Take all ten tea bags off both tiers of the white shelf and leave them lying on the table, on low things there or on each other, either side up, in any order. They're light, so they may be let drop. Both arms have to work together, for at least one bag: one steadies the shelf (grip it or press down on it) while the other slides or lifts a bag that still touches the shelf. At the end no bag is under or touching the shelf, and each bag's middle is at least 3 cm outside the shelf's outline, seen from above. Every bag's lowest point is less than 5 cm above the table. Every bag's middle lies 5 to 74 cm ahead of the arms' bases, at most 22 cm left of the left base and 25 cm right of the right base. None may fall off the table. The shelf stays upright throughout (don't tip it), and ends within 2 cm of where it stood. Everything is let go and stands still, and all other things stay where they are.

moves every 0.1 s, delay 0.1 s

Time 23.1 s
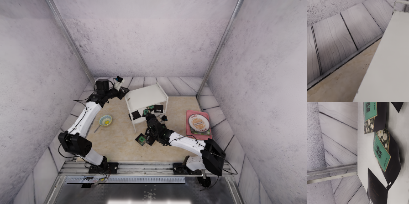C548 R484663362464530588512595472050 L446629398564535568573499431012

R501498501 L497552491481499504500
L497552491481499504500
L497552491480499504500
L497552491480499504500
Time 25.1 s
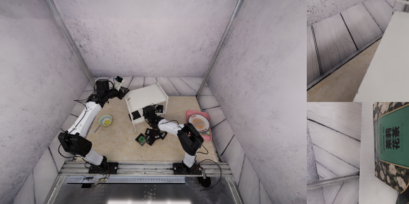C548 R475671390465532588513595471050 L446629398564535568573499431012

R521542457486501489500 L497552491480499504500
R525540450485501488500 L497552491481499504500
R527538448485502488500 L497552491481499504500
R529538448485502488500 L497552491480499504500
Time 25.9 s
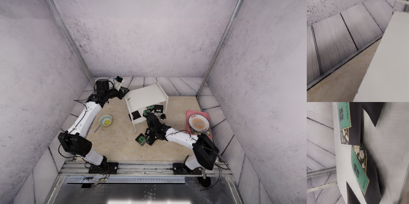C548 R484672365464542583519591462050 L446629398564535568573499431012

R511474478508504503500 L497552491481499504500
R494477493509504503500 L497552491480499504500
R480487503507504502500 L497552491480499504500
R472495510505504501500 L497552491480499504500
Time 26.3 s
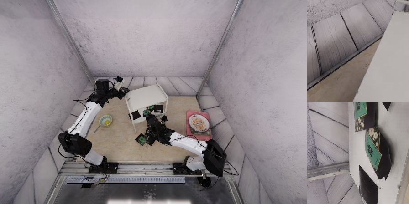C548 R482664361463535586515594469050 L446629398564535568573499431012

R467496516505503501500 L497552491481499504500
R467495520505503502500 L497552491480499504500
R469494520505503502500 L497552491481499504500
R473497526504502502500 L497552491481499504500
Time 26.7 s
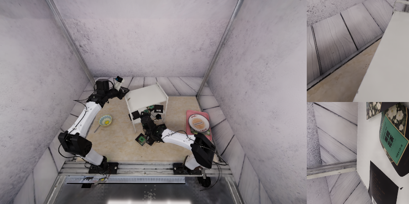C548 R471664367464531588513595472050 L446629398564535568573499431012

R477499531 L497552491480499504500
R480502533 L497552491480499504500
R483505536 L497552491480499504500
R484508535 L497552491480499504500
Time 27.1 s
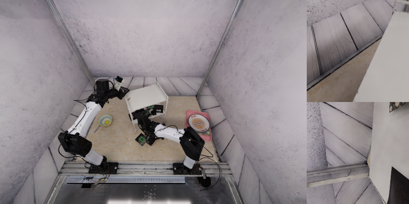C548 R463663378465528589511596474050 L446629398564535568573499431012

R489523522496499497500 L497552491480499504500
R495538509493498496500 L497552491480499504500
R500548498490498494500 L497552491480499504500
R503554493489498492500 L497552491480499504500
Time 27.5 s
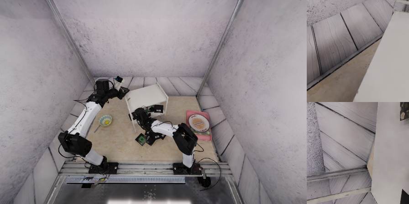C548 R461667384465530588513595472050 L446629398564535568573499431012

R507562490487499489500 L497552491480499504500
R510552476487500488500 L497552491481499504500
R512543462486501487500 L497552491480499504500
R515541452484501485500 L497552491480499504500
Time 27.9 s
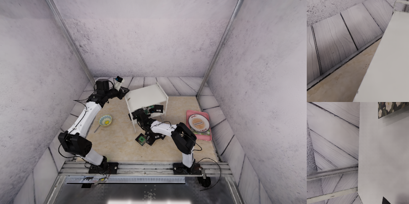C548 R461671383465533588513594470050 L446629398564535568573499431012

R512525450488501488500 L497552491480499504500
R511509456492501492500 L497552491480499504500
R515493464499502497500 L497552491481499504500
R518476471505504503500 L497552491481499504500
